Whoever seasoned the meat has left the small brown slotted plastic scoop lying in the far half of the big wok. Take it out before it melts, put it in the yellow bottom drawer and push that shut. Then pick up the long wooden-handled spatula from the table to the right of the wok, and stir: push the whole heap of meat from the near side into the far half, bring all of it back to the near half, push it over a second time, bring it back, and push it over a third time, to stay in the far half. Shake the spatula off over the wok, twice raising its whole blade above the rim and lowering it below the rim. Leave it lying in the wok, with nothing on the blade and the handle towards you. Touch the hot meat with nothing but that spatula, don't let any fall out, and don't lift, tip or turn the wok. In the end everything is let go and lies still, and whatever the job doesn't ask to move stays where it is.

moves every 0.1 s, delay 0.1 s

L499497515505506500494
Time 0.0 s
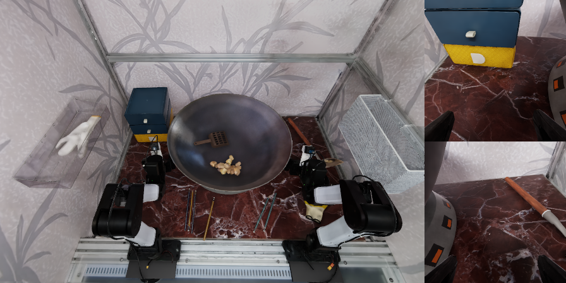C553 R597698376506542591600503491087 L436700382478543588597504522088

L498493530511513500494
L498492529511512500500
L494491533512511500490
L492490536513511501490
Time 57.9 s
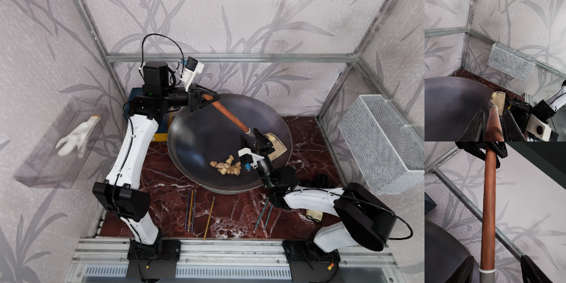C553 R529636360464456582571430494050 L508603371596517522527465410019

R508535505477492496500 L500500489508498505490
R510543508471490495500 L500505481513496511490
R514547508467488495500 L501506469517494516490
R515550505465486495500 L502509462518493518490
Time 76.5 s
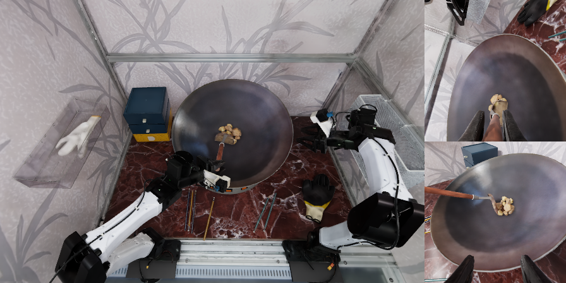C553 R581645365427547550556498583050 L512662344580531551498587450019

L499461496503498501490
L499449488504498500490
L499458488504498499490
L497473491504499498490
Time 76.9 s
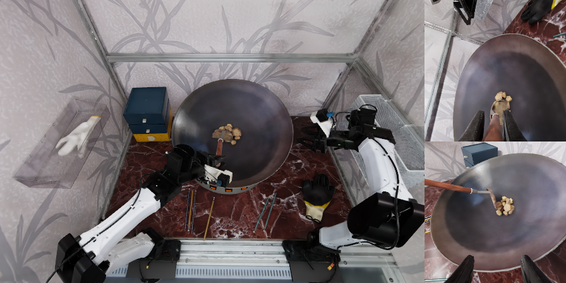C553 R581645365427547550556498583050 L512649343578530554499588453019

L497494495
L498506498
L499506498
L500503497
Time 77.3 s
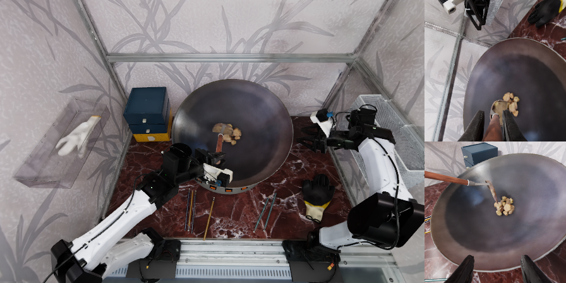C553 R581645365427547550556498583050 L511647343578529555499589454019

L500502497
L500501498
L500501498
L500501498
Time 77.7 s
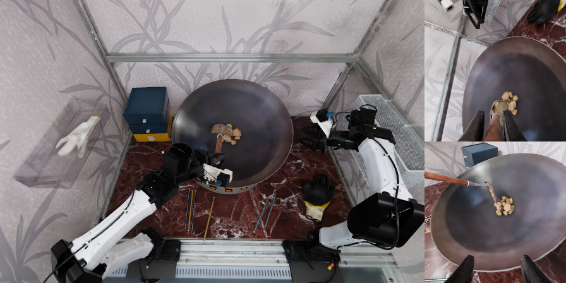C553 R581645365427547550556498583050 L511648343578530556499589453019

L500501498
hold
hold
hold
hold
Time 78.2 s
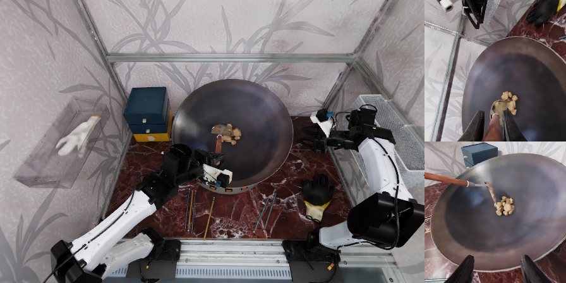C553 R581645365427547550556498583050 L511648342578530555499588453019

hold
hold
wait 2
R500502500496507503500
R500504501492513507500
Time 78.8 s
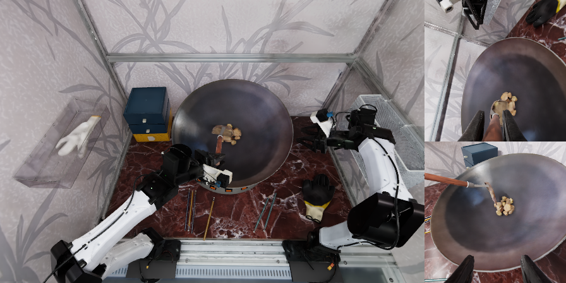C553 R581645365427547550556498583050 L511648342578530555499588453019

R498509496488518510500
R496508491487520511500
R493508489487520511500
R492510488487520512500
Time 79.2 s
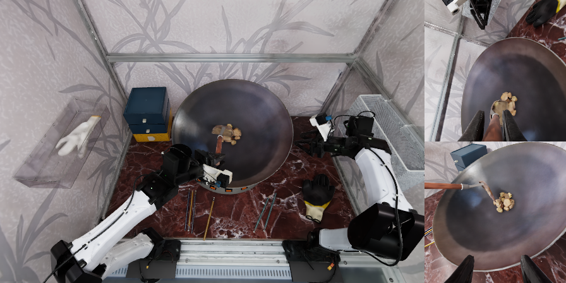C553 R579650362432548555569516571050 L511648342578530555499588453019

R493512489486520512500
R494514489485521512500
R495513490486521512500
R495513489486522512500
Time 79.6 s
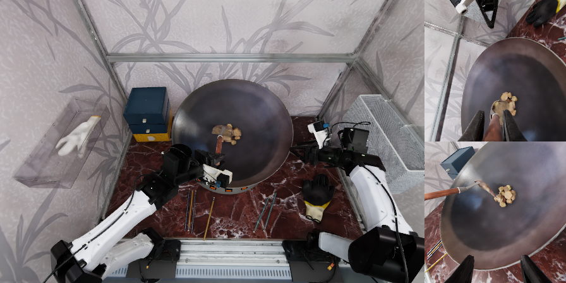C553 R576654358436550558576533556050 L511648342578530555499588453019

R495514489486522512500
R495514489486522512500
R496515490487522512500
R497515490487523511500
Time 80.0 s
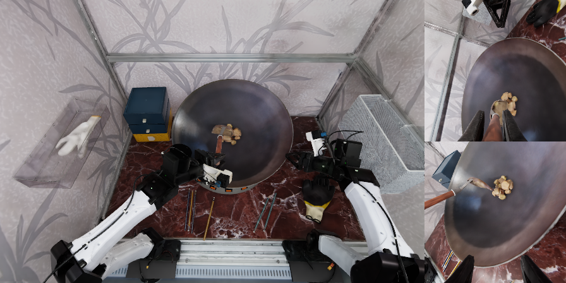C553 R573660352441553561580549535050 L511648342578530555499588453019

R498515490487523511500
R498514491487523511500
R499515491487524512500
R499515491487524512500
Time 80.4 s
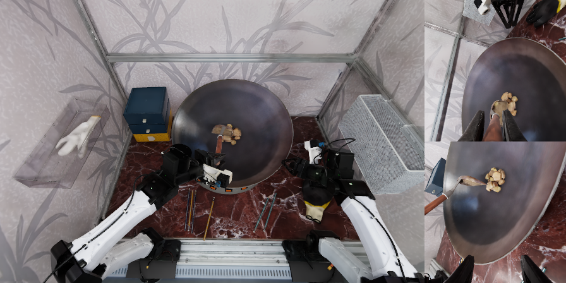C553 R569666347447558562578562508050 L511648342578530555499588453019

R499515492488524512500
R499514493488525512500
R499515493488525512500
R499514494489525512500
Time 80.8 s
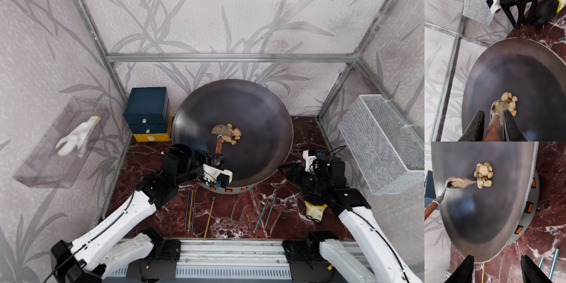C553 R567671343452562562571569487050 L511648342578530555499588453019

R499514495489525513500
R497514497489525513500
R495512499490524513500
R494510502492522512500
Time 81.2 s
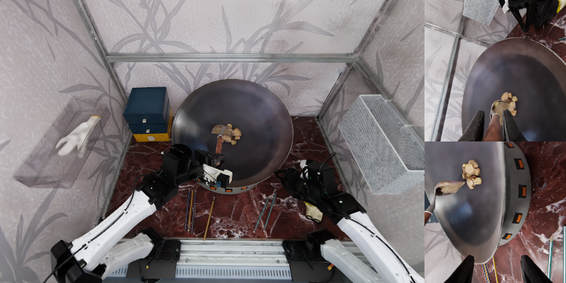C553 R563677339456566560557573462050 L511648342578530555499588453019

R496506505495519510500
R498504507497514507500
R498502507500510504500
R497503506500506502500
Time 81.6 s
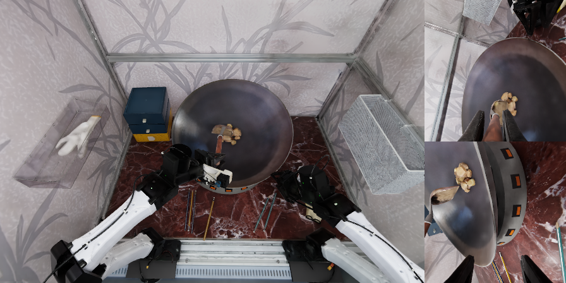C553 R561679338457567560547573451050 L511648342578530555499588453019

R495502505501504502500
R496502505501503501500
R495502504
R497501504503502501500
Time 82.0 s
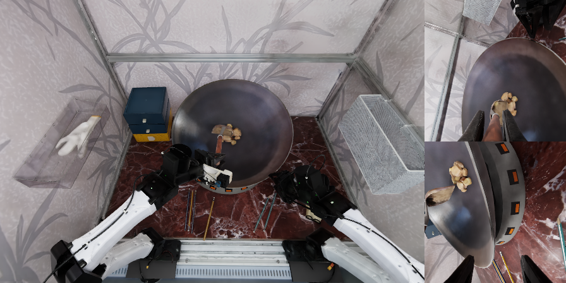C553 R559680338457569558546572448050 L511648342578530555499588453019

R499499505503502501500
R502499506503503500500
R502498506503503500500
R502497506504503500500
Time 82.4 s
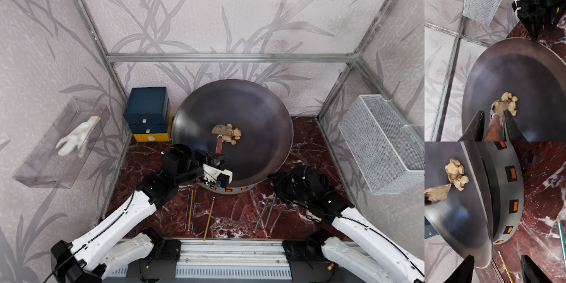C553 R558682338457571557547571447050 L511648342578530555499588453019

R502496506504503500500
R502497505504502500500
R501498503
hold
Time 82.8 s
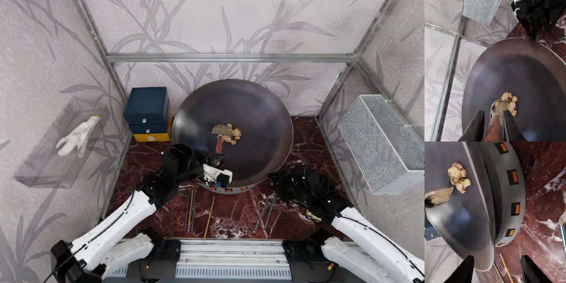C553 R558681339459569559545572448050 L511648342578530555499588453019

hold
hold
hold
hold
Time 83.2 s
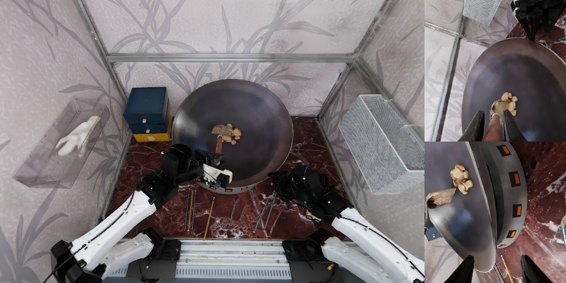C553 R558681339459568561545573449050 L511648342578530555499588453019

hold
R494508508499500500490
R490513515499500500490
R489514516500500500494
R490514516500500500487
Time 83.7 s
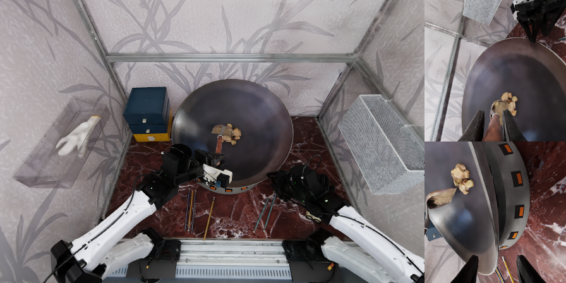C553 R557683341459569560546573448041 L511648342578530555499588453019

R491510515501500501487
R491504516503501502494
R492505514
R494505511
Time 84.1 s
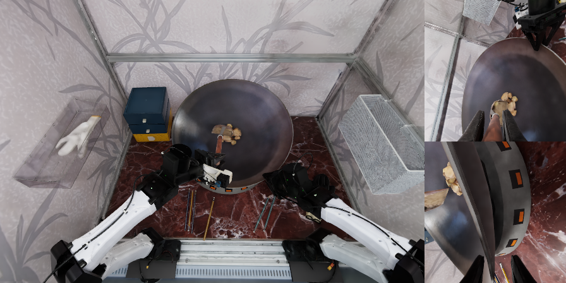C553 R554688345459569559546572448028 L511648342578530555499588453019

R495504510
R496504509
R496506508
R497505506
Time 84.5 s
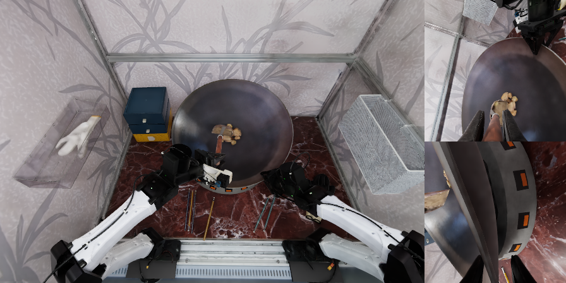C553 R552689348459568560546573449028 L511648342578530555499588453019

R498505505
R498503504
R499503503499500500472
R499503502499500500472
